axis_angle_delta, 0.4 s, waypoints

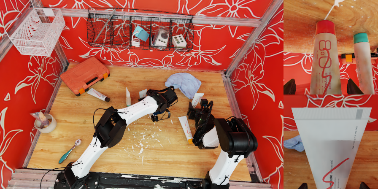R 422 -284 78, 99 0 -17, 0 -100 1, 66. L 429 12 90, 66 40 -64, -50 86 2, 65. Camera -85 25 883, 56 1 -83, 5 -100 3

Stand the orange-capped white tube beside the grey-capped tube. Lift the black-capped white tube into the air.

right position: -4.4 0.2 2.5; rotation: -0.05 0.97 0.23 5.4; gripper: 6.6
left position: -4.2 -1.0 5.8; rotation: -0.93 0.33 0.15 3.7; gripper: 6.6
